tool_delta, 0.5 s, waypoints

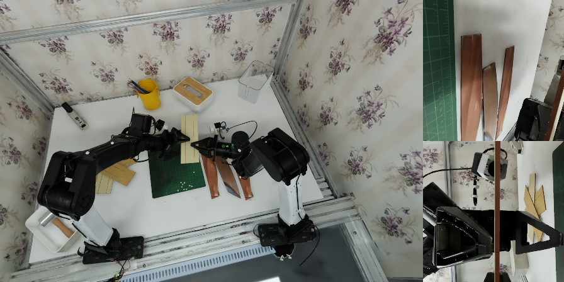R -76 749 419, -98 3 19, 2 100 -4, 2. L -126 775 432, 80 56 22, 52 -83 21, 84. Camera 877, -1 86 51, 100 1 0

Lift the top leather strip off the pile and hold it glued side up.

R505487496502498498498 L512539489436506503486
